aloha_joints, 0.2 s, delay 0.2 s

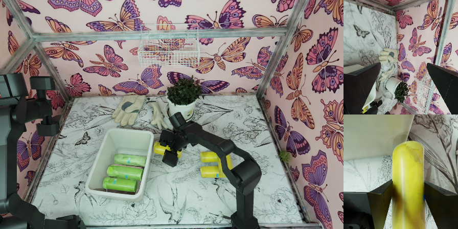R joints 31 111 75 -32 -20 -38, 344 -29 51, 14 48 -87, 96 -28 0, 45. L joints 10 80 106 -64 9 -82, 357 340 374, 78 -2 -62, 62 -3 78, 86. Camera -121 -52 883, 63 0 -77, -2 -100 -1
[0.175, 1.404, 1.846, -1.120, 0.155, -1.431, 1.00, 0.543, 1.930, 1.315, -0.559, -0.341, -0.669, 0.52]

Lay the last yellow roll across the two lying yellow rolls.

[0.175, 1.404, 1.846, -1.120, 0.155, -1.431, 1.00, 0.535, 1.817, 1.224, -0.530, -0.260, -0.478, 0.43]
